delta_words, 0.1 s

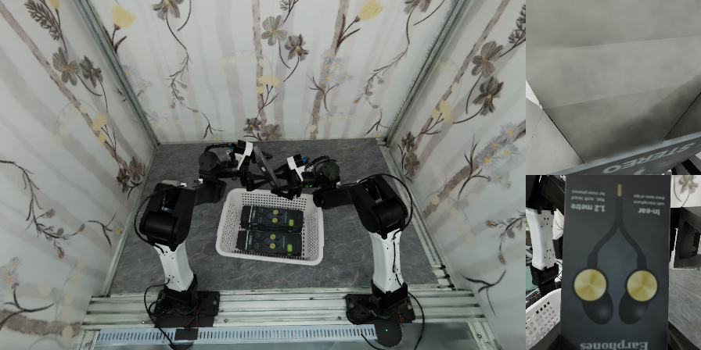R 24 682 497, -99 -9 -14, -15 8 99, 71. L 7 618 511, 100 -9 -3, -3 -3 -100, 94. Camera 883, -1 79 61, 100 2 0

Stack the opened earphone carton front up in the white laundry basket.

R right 1 up 10 near 19 tipnear 1 cw 3 tipright 2 close 10 L left 46 down 16 near 1 tipnear 4 ccw 4 tipleft 3 open 1
